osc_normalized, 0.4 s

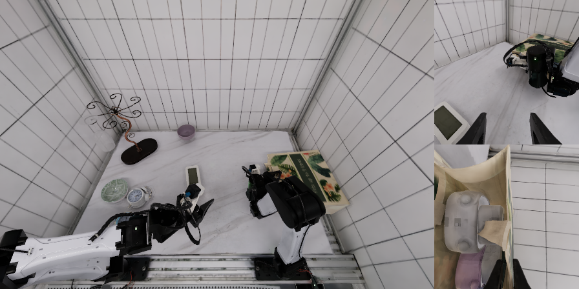R 354 -351 109, 62 -78 -6, 10 0 100, 12. L 189 -21 229, 68 -68 -28, -71 -71 0, 45. Camera -54 -59 800, 65 0 -76, 0 -100 0

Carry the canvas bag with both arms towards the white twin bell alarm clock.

[-0.001, -0.003, -0.001, -0.008, -0.002, 0.002, 1.00, 0.000, 0.000, 0.000, 0.000, 0.000, 0.000, 0.01]
